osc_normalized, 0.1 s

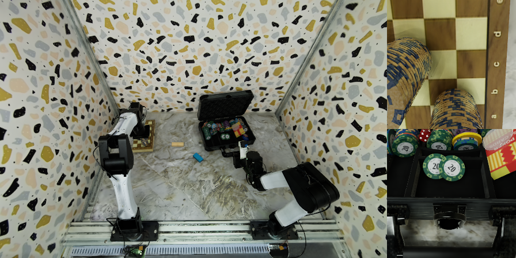R 368 -200 76, 88 17 -44, 19 -98 1, 47. L 463 341 96, 21 2 -98, 7 -100 0, 39. Camera -136 69 877, 65 -2 -76, -1 -100 2

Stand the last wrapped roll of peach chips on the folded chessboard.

[0.000, 0.000, 0.000, 0.000, 0.000, 0.000, 0.06, 0.000, 0.000, 0.000, 0.000, 0.000, 0.000, 0.38]
